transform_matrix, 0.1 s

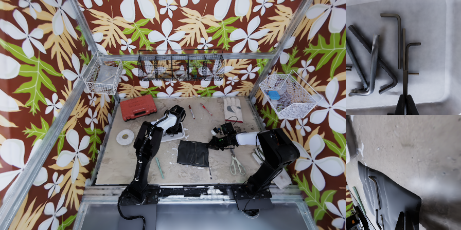R 277 -120 17, 12 68 -72, -12 -71 -69, 0. L 383 101 33, 16 3 -99, 2 -100 -3, 4. Camera -118 114 892, 61 -1 -79, -5 -100 -2
right matrix: 0.986 -0.118 0.120 0.277 -0.168 -0.711 0.682 -0.120 0.004 -0.693 -0.721 0.017; gripper: 0.000
left matrix: 0.987 0.016 0.159 0.383 0.012 -1.000 0.028 0.101 0.159 -0.026 -0.987 0.033; gripper: 0.004

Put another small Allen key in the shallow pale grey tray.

right matrix: 0.984 -0.144 0.103 0.273 -0.177 -0.755 0.631 -0.127 -0.013 -0.640 -0.769 0.000
left matrix: 0.974 0.017 0.225 0.398 0.020 -1.000 -0.011 0.094 0.225 0.016 -0.974 0.052; gripper: 0.000
